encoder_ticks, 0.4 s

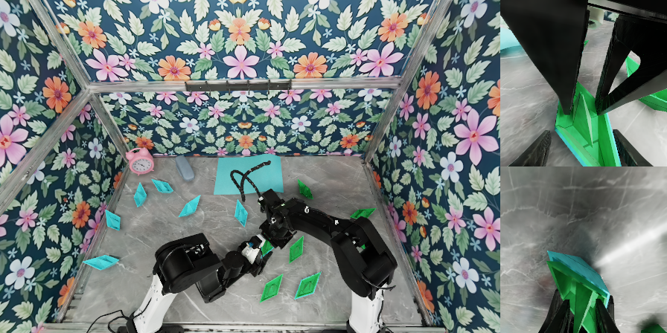R joints 36 109 73 -44 -8 79, 297 -61 50, 5 22 -97, -66 -72 -20, 23. L joints -54 126 31 77 -8 -3, 280 -38 21, 66 -68 -31, -71 -70 0, 60. Camera -85 -24 910, 65 4 -76, 2 -100 -3
2463,3291,2883,1550,1957,2942,23,1434,3482,2401,2922,1961,2016,60

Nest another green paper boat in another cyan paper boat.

2439,3218,2906,1453,1952,2928,41,1432,3481,2404,2941,1960,2016,74
